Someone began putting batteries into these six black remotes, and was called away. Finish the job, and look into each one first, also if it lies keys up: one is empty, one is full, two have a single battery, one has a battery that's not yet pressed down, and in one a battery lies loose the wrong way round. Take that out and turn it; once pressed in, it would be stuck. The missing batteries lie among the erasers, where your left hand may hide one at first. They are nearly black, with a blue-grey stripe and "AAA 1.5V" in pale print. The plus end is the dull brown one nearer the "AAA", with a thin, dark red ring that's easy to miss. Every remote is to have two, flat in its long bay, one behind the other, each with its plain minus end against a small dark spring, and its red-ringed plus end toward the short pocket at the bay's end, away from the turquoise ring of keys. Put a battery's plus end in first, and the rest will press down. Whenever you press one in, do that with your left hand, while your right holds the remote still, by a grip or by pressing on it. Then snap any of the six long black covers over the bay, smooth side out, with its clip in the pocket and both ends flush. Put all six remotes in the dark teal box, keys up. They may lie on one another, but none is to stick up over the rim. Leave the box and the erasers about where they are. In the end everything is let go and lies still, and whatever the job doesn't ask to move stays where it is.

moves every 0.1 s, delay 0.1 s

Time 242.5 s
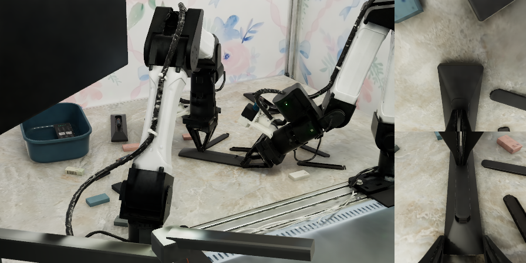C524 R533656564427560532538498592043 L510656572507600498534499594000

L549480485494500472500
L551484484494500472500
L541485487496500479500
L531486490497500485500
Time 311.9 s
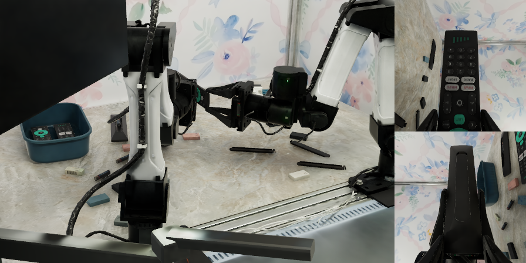C524 R512619564409505541504600498043 L503620576539500592500400500044

L501498500501500500486
L500498500501500500486
L500498500501500500487
L500498500
L500498500
R500500500500500500523
R500500500500500500523
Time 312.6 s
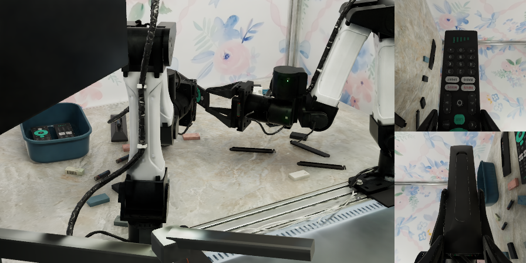C524 R512619564409504541504600498046 L503620576539500592500400500044

R500501500500500500516 L500498500
R500503500 L500497500
R500504500 L500497500
R500505500 L500497500
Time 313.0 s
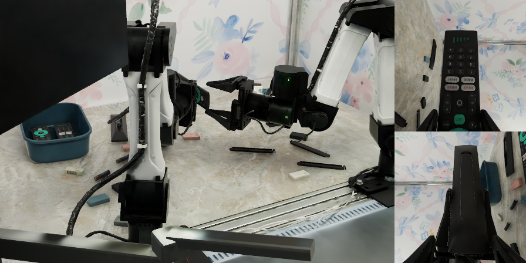C524 R512618564409503541502600497064 L503621576539500592500400500044

R508511501501500496500 L489498495500500503490
R516517502502501494500 L478498491498500507490
R510522509504501486500 L466500492496500514490
R498519515506502481500 L462499494494502520490
R487514520507502478500 L464502498492504523490
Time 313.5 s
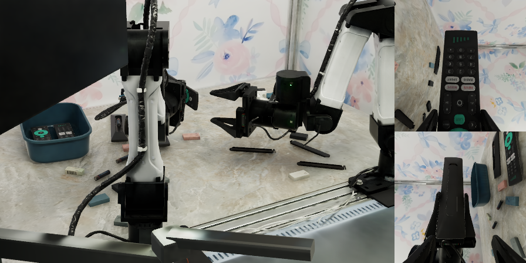C524 R515623565410510542511599500064 L494621575536504593506400503044

R481513522508502475500 L465505502490505525490
R481519520508501472500 L465507504489506526490
R483524519508501469500 L464509503488506527490
R484527520507501468500 L464509503488506527490
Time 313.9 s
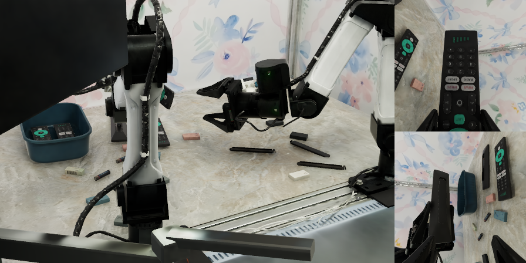C524 R508624572415524546530595507064 L479621576532520593528405511044

R485530520507501466500 L464508502488506527490
R486534521507502465500 L463509503487506527490
R488536521507502465500 L462512504486505526490
R490534522508503465500 L461514504486505526490
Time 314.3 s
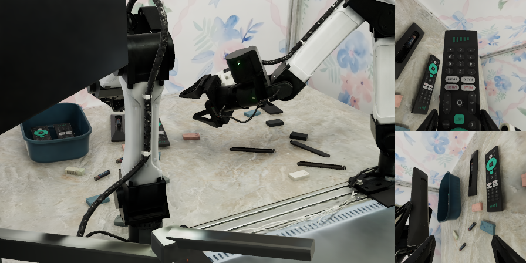C524 R499627577424542549554583513064 L465621579526536590552417519044

R492531525509504466500 L460515503486504526490
R493529526509504466500 L458514503487503527490
R494527527509505466500 L456512504487502527490
R496527527509505466500 L455512504487502527490
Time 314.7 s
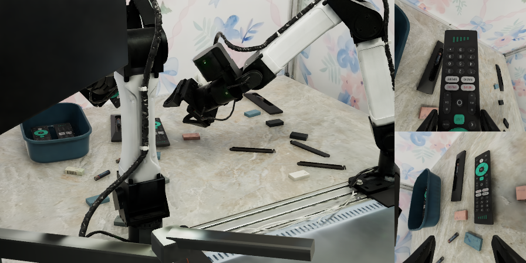C524 R490633582438557554575564518064 L452624582517552584571434526044

R498527527509505466500 L454512505487502527490
R500528526509505465500 L453514504487502527490
R501528527510506465500 L454515504488501527490
R504526525510506466500 L457518503488501526490
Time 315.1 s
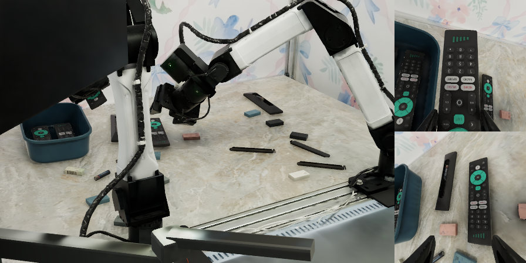C524 R481638588456566560589541521064 L437627585503563578585458531044

R508524523509505468500 L462517502489501524490
R513521521508505471500 L468514502491501520490
R515518518506504476500 L475512501494501515490
R516515516505504481500 L480510500496500510490
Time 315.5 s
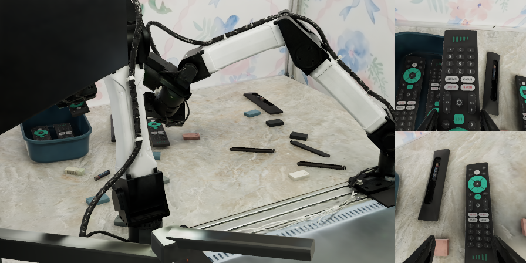C524 R475644592472570566596518521064 L427634586490570571592479533044

R516513514504504485500 L484508501499500507490
R514511512504504488500 L487505503500500506490
R512509512504504490500 L489503503501500505490
R510508511504504490500 L490504502501500504490
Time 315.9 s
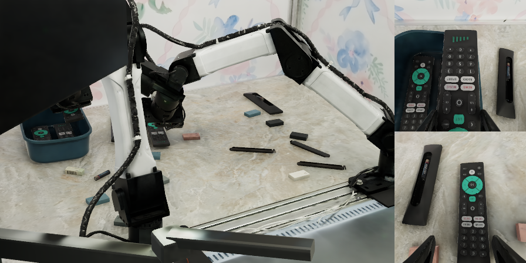C524 R476647594480571567598507521064 L423638586486571569593486534044

R509508511504504491500 L491506501500500503490
R509508511504503491500 L491508501
R512508511503503492500 L492509500
R512506510503503493500 L494506499
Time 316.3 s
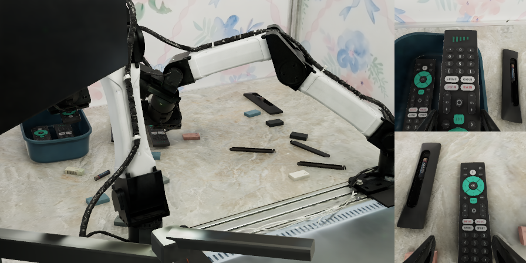C524 R475649595484571569598503521064 L422640587485571569593487533044

R511503509503503494500 L495502499
R510502509503504495500 L495500499
R510502509503503495500 L496500499
R510503508503503495500 L496500498
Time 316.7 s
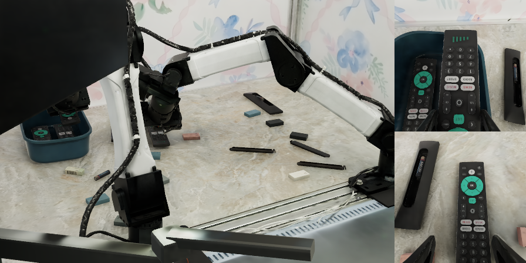C524 R475649595485571569598501521064 L421640587485571569594488533044

R510503507502503496500 L497500498
R507502505501502497500 L498501499
R503501502
hold
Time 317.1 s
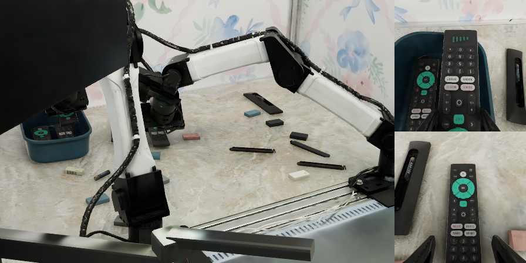C524 R478650597490570571598496519064 L420640587484570569594488533044

R499498499
hold
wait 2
R499507501500501501500 L500512499498500499490
R499514502 L500522498496500498490
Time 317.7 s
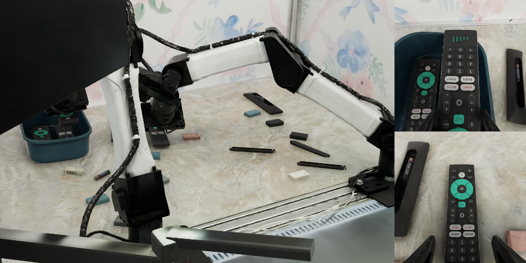C524 R478650598490570571598496518064 L420640587484570569594489533044

R499515503 L500522498496500498490
R499518502 L501522497495500497490
R501518502 L500516498496500498490
R501517502 L500514499497500498490
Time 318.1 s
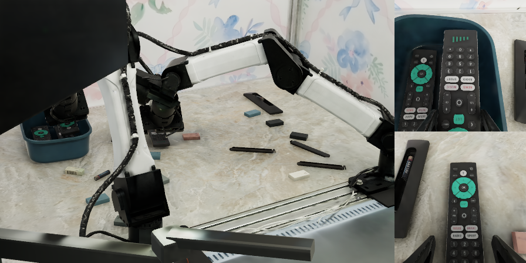C524 R477652598489570571598497518064 L421647586486574566593488534044

R502515502 L500511499497500498490
R501511502 L500509499
R502509502 L500507499498500499490
R502508502 L500507499
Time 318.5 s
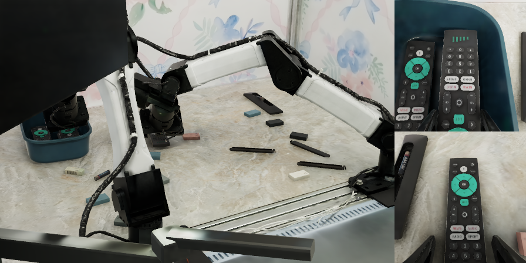C524 R477654598489570571598497518064 L421652586487576564593487534044

R502508502 L500507499498500499490
R502508502 L500507499
R502507502 L500506499498500499490
R501505501 L500504499
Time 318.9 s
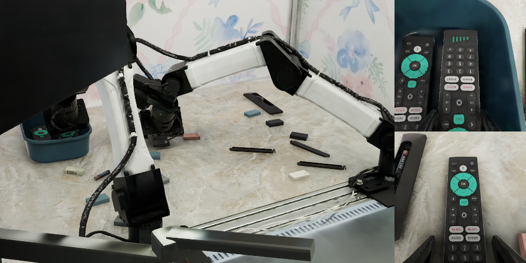C524 R477656598489570571598497518064 L421654585488577562593487534044

R501503500
hold
hold
hold
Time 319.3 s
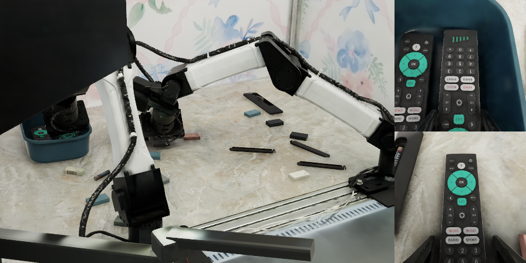C524 R477657598490570571598497517064 L421655585488578562593487534044

hold
hold
hold
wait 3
L500498501
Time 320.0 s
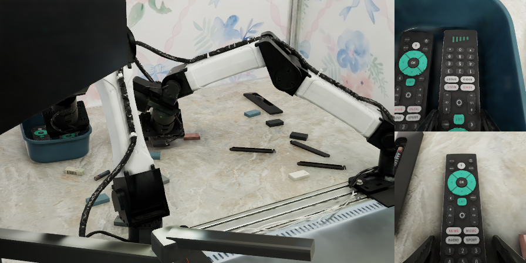C524 R477657598490570571598497517064 L421655585488578561593487535044

L500498502
L500498502
hold
hold
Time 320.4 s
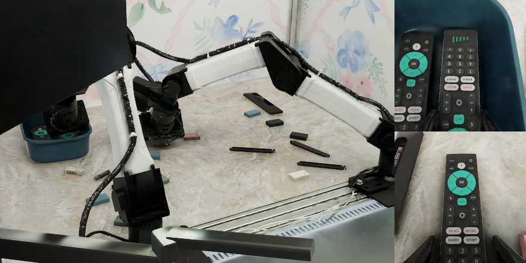C524 R477657598490570571598497517064 L421655585488578562593487535044

hold
hold
R499499499500500501468 L501500500500500500514
R499499498500500501468 L501500500500500499507
R500486497500499505483 L500491501502500501500
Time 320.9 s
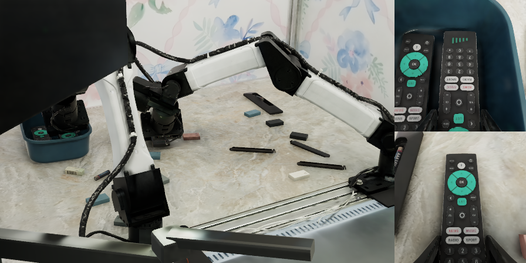C524 R477657598490570571598497517047 L421654585488578562593487535049

R501474496499499508490 L500482502504500502500
R503467493497498515490 L500479501504500502500
R501460492494497522490 L500475502505500502500
R498454491492496529490 L502461501505500501500
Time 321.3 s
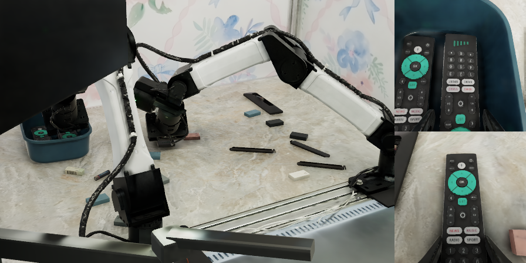C524 R482657597488570570598499518043 L421653586488577562593487535050

R492448493492496535490 L503449500506500499500
R484452497494497531490 L504455499505500498500
R483452497495497532490 L510455496506500491500
R484454495494496532490 L515459492506499484500
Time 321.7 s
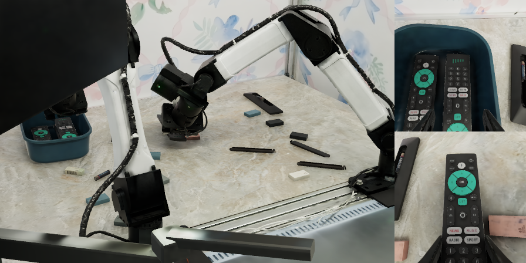C524 R487651595474572564596518520043 L420642587486573567593487534050

R490460494494496527490 L516468490504499483500
R490455494494496529490 L522463489506500481500
R489450493494496532490 L529460488507500478500
R491453493495496529490 L527466489506500481500
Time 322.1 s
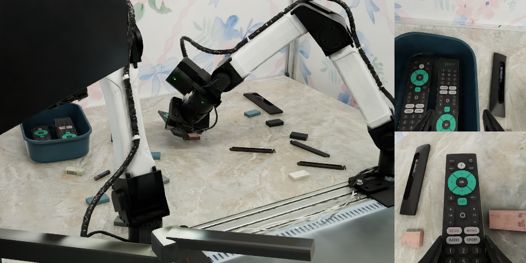C524 R490648593461570559592534520043 L423633586495571570590473534050

R491451493494496530490 L532466488507500480507
R490449492493496532490 L537468486508500478507
R492454493494496529490 L534475486506500480505
R493452492494495530490 L540480484506501479507
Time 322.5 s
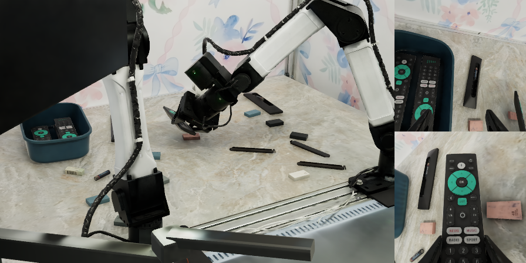C524 R495644591448566554584551518043 L430623585505565576584456532057

R493450490494495532490 L545484484507501478507
R493452491495495529490 L541491485505501480500
R494449491494495531490 L543487487507501480507
R494446490494494533490 L546484489510501479507
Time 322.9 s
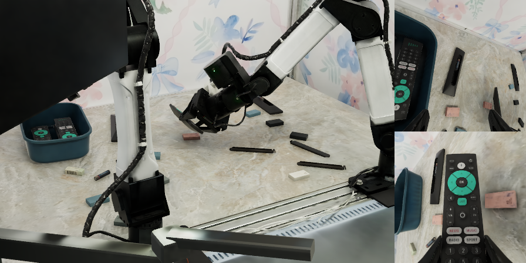C524 R499642588437561548574565516043 L440620580515560579574440531065

R495450491495495530490 L542487490509502482500
R496448490495495531490 L544487489510502481507
R496445489494494533490 L545486490511501480507
R496448490495494530490 L540490490509501483500
